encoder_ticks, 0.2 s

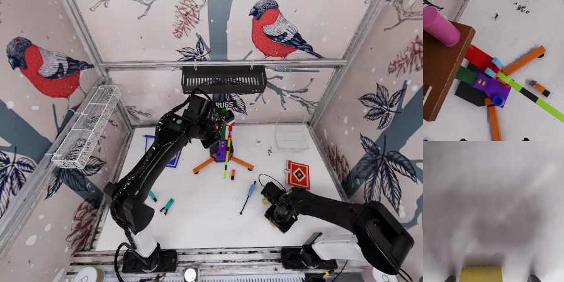R joints 36 75 31 -48 0 84, 132 -209 14, -2 -1 -100, -75 -66 2, 48. L joints -32 100 113 -60 9 34, 374 40 322, 49 -48 -73, -86 -43 -29, 33. Camera -126 65 876, 65 -1 -76, -2 -100 -1
2461,2898,2399,1501,2053,3005,48,1686,3189,3331,1363,2153,2440,33

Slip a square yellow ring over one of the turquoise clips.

2459,2904,2396,1525,2052,3003,48,1686,3189,3331,1363,2153,2440,34
